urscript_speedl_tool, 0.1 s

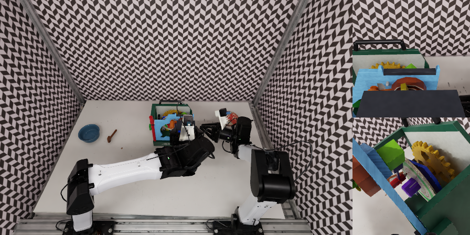R 128 682 505, -88 12 45, 45 48 76, 20. L 39 575 417, 1 25 97, 100 1 -1, 74. Camera 870, 0 77 64, 100 0 0

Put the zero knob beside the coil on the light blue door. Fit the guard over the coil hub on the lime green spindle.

speedl(in_tool([0.000, 0.000, 0.000, 0.00, 0.00, 0.00]), a=5) # right
rq_move(202) # right
speedl(in_tool([0.019, 0.023, 0.027, -0.13, 0.02, 0.00]), a=5) # left
rq_move(165) # left
